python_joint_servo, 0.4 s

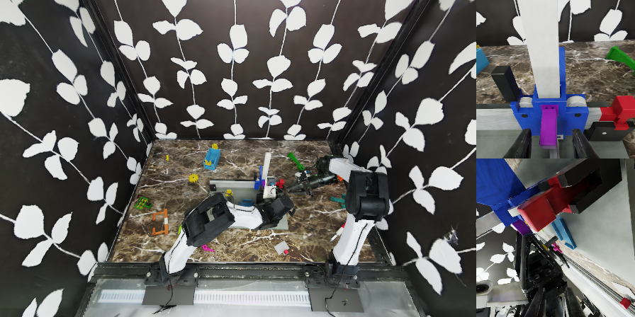R joints -3 115 78 -74 -60 8, 318 -177 124, -11 88 -46, -46 -46 -76, 15. L joints -65 121 71 13 -59 -32, 337 -71 106, 95 1 -32, 0 -100 -3, 37. Camera -124 59 883, 63 0 -77, 1 -100 1
right.servo_j([-0.045, 2.011, 1.370, -1.294, -1.050, 0.139])
right.gripper.move(0.015)
left.servo_j([-1.130, 2.114, 1.233, 0.223, -1.033, -0.551])
left.gripper.move(0.037)

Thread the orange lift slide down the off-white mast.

right.gripper.move(0.014)
left.servo_j([-1.166, 2.051, 1.196, 0.158, -1.061, -0.604])
left.gripper.move(0.038)
